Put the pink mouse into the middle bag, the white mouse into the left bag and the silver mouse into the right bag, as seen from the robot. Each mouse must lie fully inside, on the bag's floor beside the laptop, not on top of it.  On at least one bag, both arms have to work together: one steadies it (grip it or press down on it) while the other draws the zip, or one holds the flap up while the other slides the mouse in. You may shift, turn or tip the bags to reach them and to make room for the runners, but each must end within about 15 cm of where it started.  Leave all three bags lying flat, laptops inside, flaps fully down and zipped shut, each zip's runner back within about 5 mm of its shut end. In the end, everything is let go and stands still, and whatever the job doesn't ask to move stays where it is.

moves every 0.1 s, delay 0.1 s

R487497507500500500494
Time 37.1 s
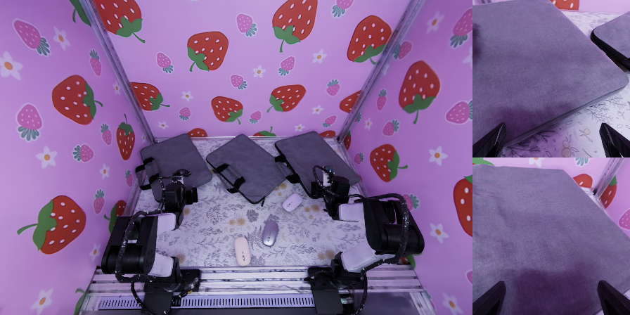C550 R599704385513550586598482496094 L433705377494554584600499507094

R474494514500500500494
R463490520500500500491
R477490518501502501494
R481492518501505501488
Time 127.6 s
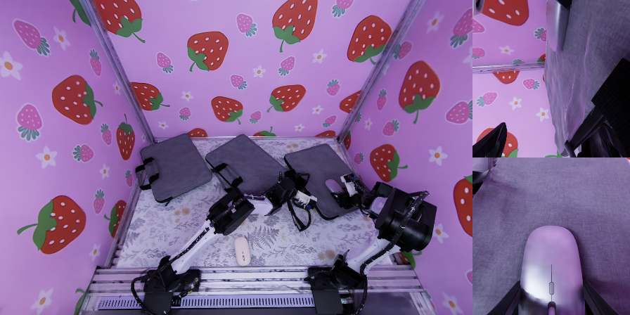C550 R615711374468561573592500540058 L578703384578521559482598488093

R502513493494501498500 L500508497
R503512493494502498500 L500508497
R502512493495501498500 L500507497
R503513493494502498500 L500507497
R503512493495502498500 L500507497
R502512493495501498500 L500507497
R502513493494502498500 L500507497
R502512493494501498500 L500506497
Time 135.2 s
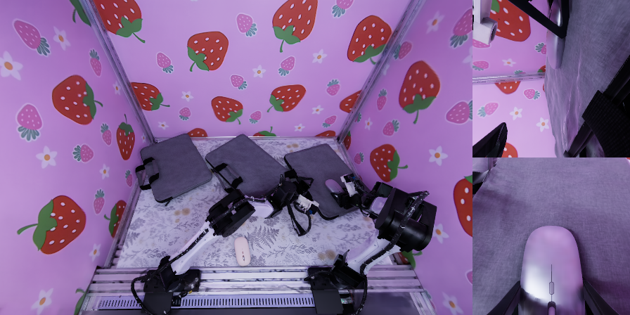C550 R615711374468561573592500540058 L579703378582522553481598488092

R503513493494502499500 L498505509500501501500
R503512493494502498500 L498505508
R502512493494502498500 L498505506
R502512493494501499500 L499505504500502502500
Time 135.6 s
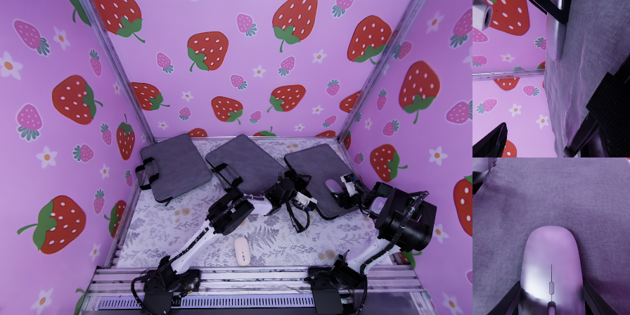C550 R615711374468561573592500540058 L578703382581522554482598488092

R503512493494502498500 L500505503
R503512493494502498500 L500505504500501502500
R502512493494501498500 L500505504
R503512493494502498500 L500505502
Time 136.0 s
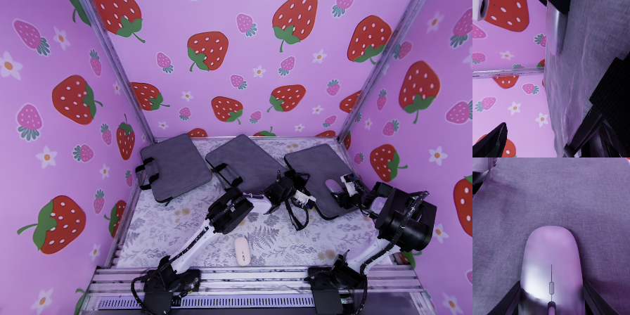C550 R615711374468561573592500540058 L578703384581522555482598488092

R503512493494502498500 L500505500
R503512493494502498500 L501505498
R503512493494502498500 L501505497
R503512493494502498500 L501505497
R503512493494502499500 L501505497
R503512493494502498500 L501504498
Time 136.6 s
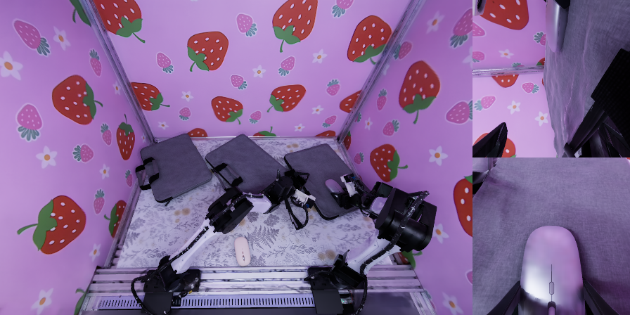C550 R615711374468561573592500540058 L577703384581522555482598488092

R503512493494502498500 L501504498
R502512493494501499500 L501503499
R503513493494502498500
R502512493495502498500
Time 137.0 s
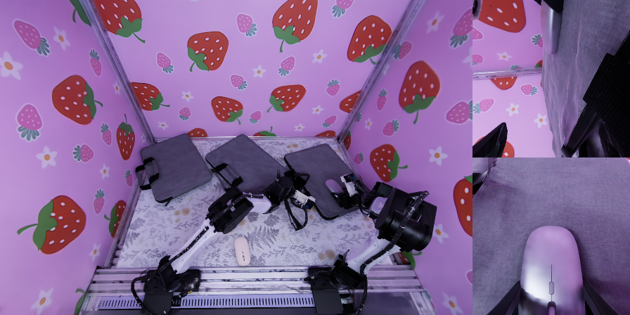C550 R615711374468561573592500540058 L578705384581523554480597488092

R502512493494501498500
R503513493494502498500
R503512493494502498500
R503512493494502498500
R503512493494502499500
R503512493494502498500 L496499494500501500500
R503512493494502498500 L494498488
R502513493494501499500 L492498481500502500500
R503512493494502498500 L492491477501503499500
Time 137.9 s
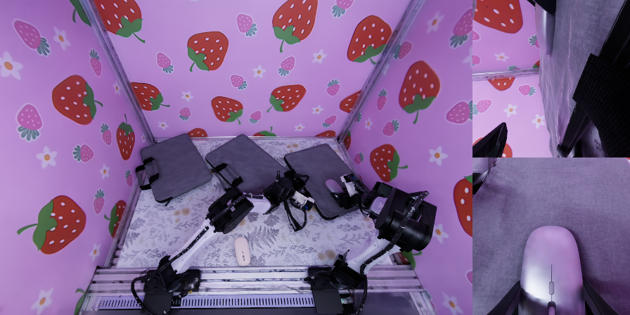C550 R615711374468561573592500540058 L576707382581525553479597487092

R502512493494502498500 L497485475501504498500
R502512493494501499500 L504485470501505498500
R503512493494502499500 L510485465501506498500
R503512493494502498500 L512485462501506498500
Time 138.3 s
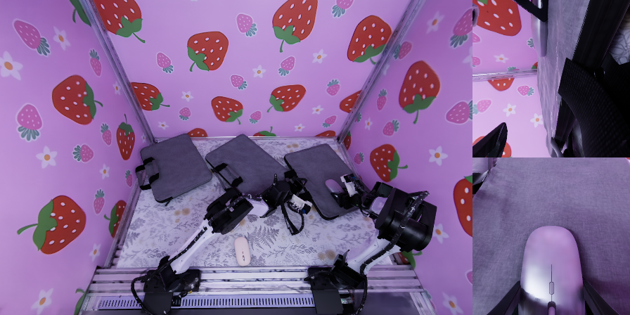C550 R615711374468561573592500540058 L575707377582525551479597488092

R502512493494501498500 L511485462501506498500
R502512493494501499500 L510485464501506498500
R503512493494502499500 L508485466501505498500
R502512493494501498500 L508485469501504498500
